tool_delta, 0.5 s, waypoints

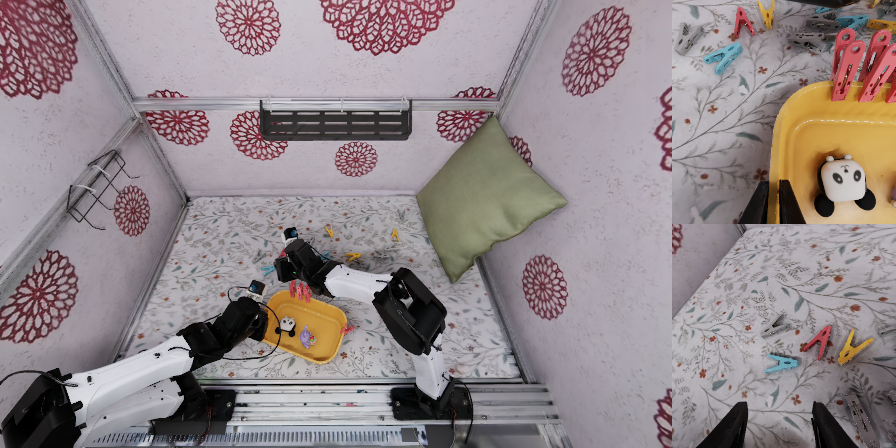R -164 771 490, -58 59 55, 81 34 49, 46. L -216 813 346, 23 72 65, 94 0 -33, 7. Camera 883, 0 77 64, 100 0 0

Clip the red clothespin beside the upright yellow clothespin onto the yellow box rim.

R502513559447490529493 L500500500500500500495
